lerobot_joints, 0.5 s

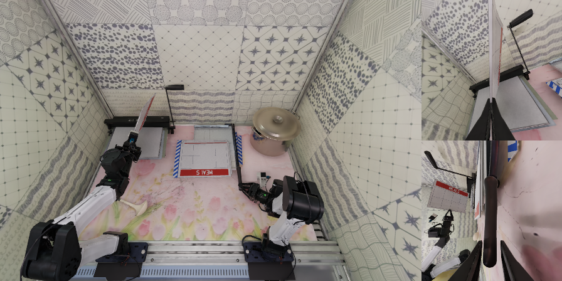R joints -16 99 12 49 -66 43, 274 -220 42, 55 79 -27, -1 -32 -95, 32. L joints -6 68 35 30 -11 31, 400 299 260, 99 9 -7, 4 -87 -50, 2. Camera -121 -52 888, 64 -1 -77, 0 -100 1
{"right_j1.pos": -15.8, "right_j2.pos": 99.2, "right_j3.pos": 11.5, "right_j4.pos": 48.5, "right_j5.pos": -66.1, "right_j6.pos": 42.8, "right_grip.pos": 34, "left_j1.pos": -5.7, "left_j2.pos": 68.3, "left_j3.pos": 35.3, "left_j4.pos": 29.6, "left_j5.pos": -11.1, "left_j6.pos": 30.8, "left_grip.pos": 3}

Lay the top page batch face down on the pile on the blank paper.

{"right_j1.pos": -15.8, "right_j2.pos": 99.2, "right_j3.pos": 11.5, "right_j4.pos": 48.5, "right_j5.pos": -66.1, "right_j6.pos": 42.8, "right_grip.pos": 34, "left_j1.pos": 4.0, "left_j2.pos": 73.9, "left_j3.pos": 34.7, "left_j4.pos": 35.0, "left_j5.pos": 0.1, "left_j6.pos": 59.4, "left_grip.pos": 0}
